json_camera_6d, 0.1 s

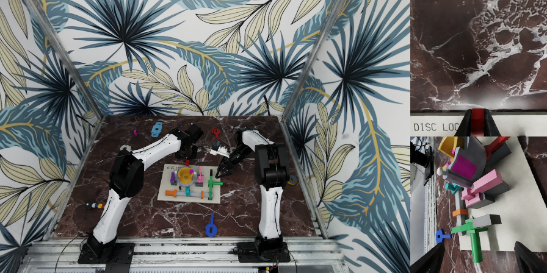R 65 169 907, -69 68 26, 18 -18 97, 84. L -88 106 987, 1 39 92, 100 4 -2, 13. Camera 890, 1 -62 -79
{"right": {"position": [0.065, 0.169, 0.907], "rotation": [-0.701, -0.714, -0.006, 0.178, -0.183, 0.967], "gripper": 0.084}, "left": {"position": [-0.088, 0.106, 0.987], "rotation": [0.050, -0.921, 0.386, 0.999, 0.044, -0.025], "gripper": 0.013}}

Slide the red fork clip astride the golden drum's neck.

{"right": {"position": [0.065, 0.169, 0.907], "rotation": [-0.699, -0.715, -0.007, 0.177, -0.182, 0.967], "gripper": 0.084}, "left": {"position": [-0.086, 0.117, 0.976], "rotation": [0.046, -0.922, 0.385, 0.999, 0.043, -0.017], "gripper": 0.000}}
